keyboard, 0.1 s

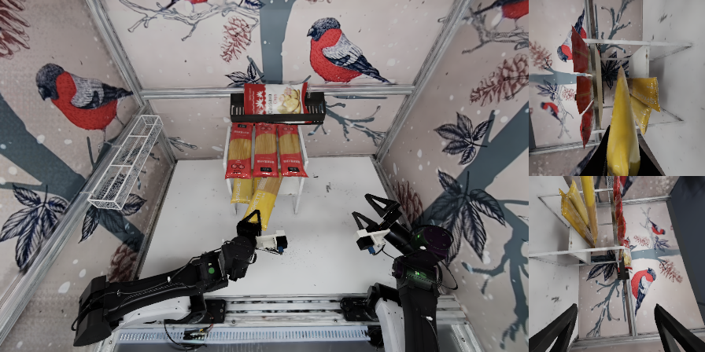R 295 579 352, -61 -3 79, 10 -99 4, 94. L -33 618 347, 27 14 95, -2 99 -14, 18. Camera 900, -1 77 64, 100 1 0

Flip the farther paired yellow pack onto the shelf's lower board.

R> d1 f3 s1 k1 L> d7 f5 w9 q1 x18
